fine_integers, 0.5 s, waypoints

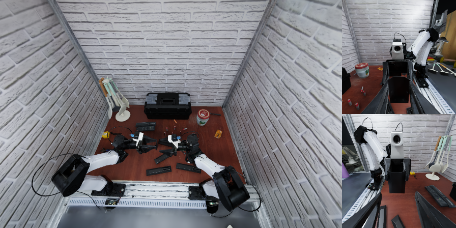R 207 -35 242, 1 100 0, 100 -1 -1, 69. L 205 8 269, 0 -99 12, -100 1 2, 39. Camera -112 -102 932, 63 2 -77, 3 -100 -1
20748,-3472,24228,-12271,-11990,-12087,6869,20490,835,26877,11211,-11090,12494,3942

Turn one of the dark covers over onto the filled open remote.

20748,-3472,24228,-12266,-11993,-12095,7020,20450,872,27217,11155,-11051,12619,2874
